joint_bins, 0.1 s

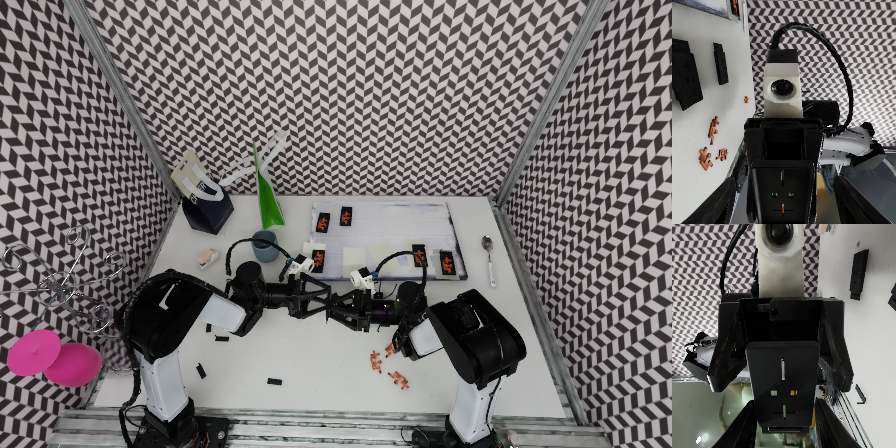R joints 25 106 28 79 -64 91, 250 -18 142, 0 100 0, -2 0 -100, 38. L joints -26 109 36 72 64 -90, 279 0 144, 0 -100 -1, 3 -1 100, 72. Camera -102 -61 881, 64 5 -77, 6 -100 -2

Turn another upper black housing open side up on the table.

128 128 128 128 128 128 95 128 128 128 128 128 128 195
